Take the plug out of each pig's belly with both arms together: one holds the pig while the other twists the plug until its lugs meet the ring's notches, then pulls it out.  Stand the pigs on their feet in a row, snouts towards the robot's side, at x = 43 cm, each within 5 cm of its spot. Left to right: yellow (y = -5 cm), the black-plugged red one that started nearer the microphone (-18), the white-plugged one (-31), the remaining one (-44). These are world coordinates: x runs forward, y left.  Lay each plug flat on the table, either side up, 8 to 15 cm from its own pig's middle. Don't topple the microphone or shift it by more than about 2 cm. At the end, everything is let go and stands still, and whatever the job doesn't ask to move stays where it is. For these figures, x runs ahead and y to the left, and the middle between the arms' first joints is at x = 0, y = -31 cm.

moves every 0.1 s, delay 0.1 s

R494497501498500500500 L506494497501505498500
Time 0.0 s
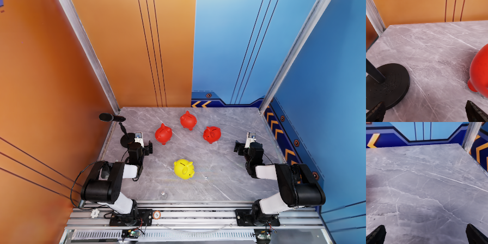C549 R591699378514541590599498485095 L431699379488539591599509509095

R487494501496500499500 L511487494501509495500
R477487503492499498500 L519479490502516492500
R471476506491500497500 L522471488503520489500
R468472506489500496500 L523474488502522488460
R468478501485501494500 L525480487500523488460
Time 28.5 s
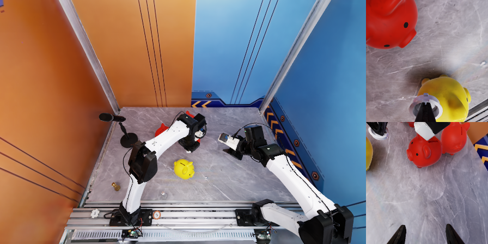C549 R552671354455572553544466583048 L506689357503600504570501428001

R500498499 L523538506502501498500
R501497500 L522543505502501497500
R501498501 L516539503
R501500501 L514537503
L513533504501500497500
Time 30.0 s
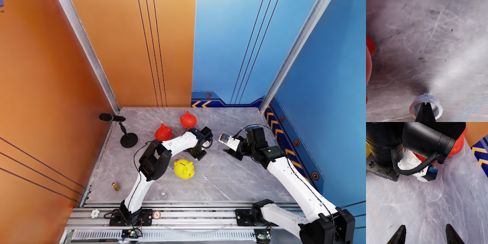C549 R552671354454570555545464582048 L516713359508599508569501427001

L498515496
L498512496
L498510495
L498510495
L497510495
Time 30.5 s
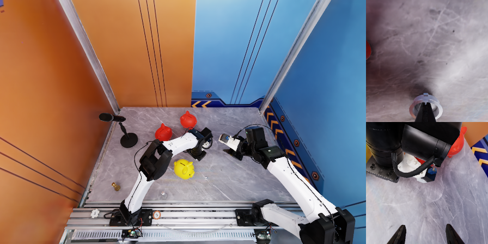C549 R552671354454570555545465582048 L517715359508599508569501427001

L497509496
L498506498
L500503499
hold
hold
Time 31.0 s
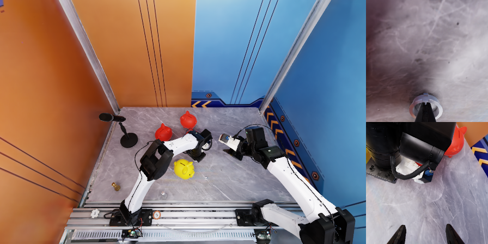C549 R552671354454570555545465582048 L516717358506600507569501427001

hold
L501500500500501499514
L501500500500501499510
L500500500500501499506
L499499500
hold
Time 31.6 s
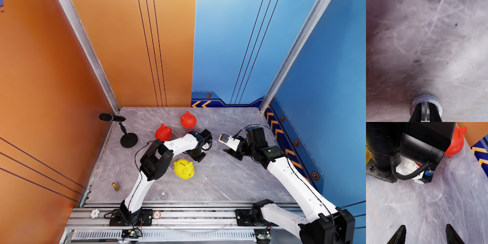C549 R552671354454570555545465582048 L516717358507600507569500427011

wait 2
L500489499
L500479499
L499464500
L499450503
L497440507503499498500
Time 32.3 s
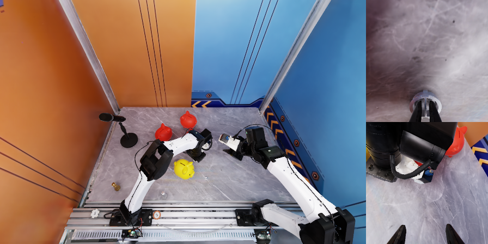C549 R552671354454570555545465582048 L516714358507600505568499427010

L493437509503498497500
L486437510503497497500
L482437514503496497500
L480441514503496497500
L479445518504496495500
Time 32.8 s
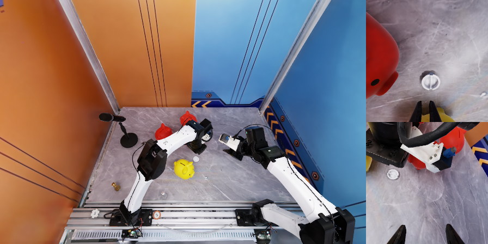C549 R552671354454570555545465582048 L515696363510599508570499428010

L477448520504495493500
L477448525505495492500
L483457518505496493500
L484464523506496491538
L483473527507495489538
